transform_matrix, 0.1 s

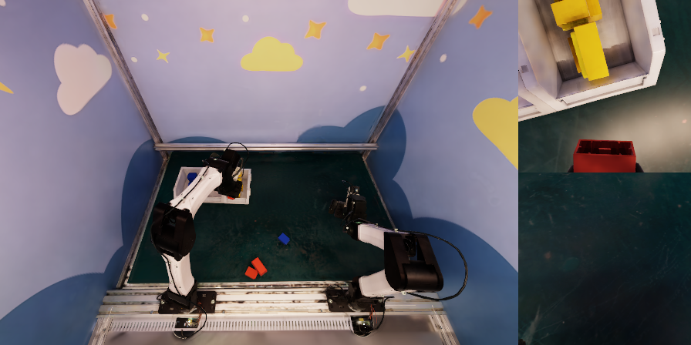R 369 -350 63, 76 -20 -62, -27 -96 -1, 97. L 386 159 144, 22 -7 -97, -31 -95 0, 31. Camera -113 48 908, 63 -1 -78, -1 -100 0
right matrix: 0.592 -0.270 0.760 0.369 -0.178 -0.963 -0.204 -0.350 0.787 -0.014 -0.617 0.063; gripper: 0.097
left matrix: 0.924 -0.315 0.218 0.386 -0.307 -0.949 -0.070 0.159 0.229 -0.003 -0.973 0.144; gripper: 0.031

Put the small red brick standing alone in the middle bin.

right matrix: 0.590 -0.271 0.761 0.369 -0.179 -0.963 -0.204 -0.350 0.788 -0.016 -0.616 0.063
left matrix: 0.942 -0.250 0.222 0.411 -0.244 -0.968 -0.053 0.191 0.228 -0.004 -0.974 0.156; gripper: 0.000
